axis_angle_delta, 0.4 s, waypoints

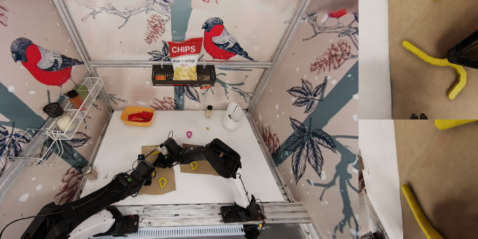R 276 136 30, -3 81 -58, 3 -58 -81, 0. L 211 185 63, 55 -2 -83, -4 -100 0, 0. Camera -112 35 858, 67 -7 -74, -8 -100 2

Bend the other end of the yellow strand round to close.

right position: -0.2 -0.1 -0.9; rotation: 0.66 -0.56 0.50 0.7
left position: 5.4 -0.3 -0.4; rotation: -0.64 0.49 -0.59 0.4
